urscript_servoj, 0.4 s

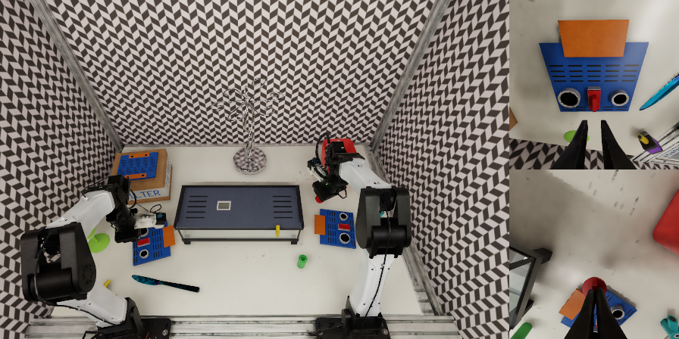R joints 1 114 87 -51 -7 -25, 420 -276 72, 18 12 -98, 46 -89 -2, 5. L joints 10 92 60 -57 -2 84, 267 358 67, 0 3 -100, -96 -28 0, 16. Camera -119 -37 889, 63 0 -78, 0 -100 -1
servoj([0.0248, 1.9940, 1.5218, -0.8985, -0.1174, -0.4446]) # right
rq_move(242) # right
servoj([0.1735, 1.6112, 1.0436, -0.9901, -0.0358, 1.4611]) # left
rq_move(212) # left

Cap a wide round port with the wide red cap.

servoj([-0.0842, 1.5228, 1.0035, -0.7871, -0.0332, -0.0863]) # right
rq_move(254) # right
rq_move(215) # left
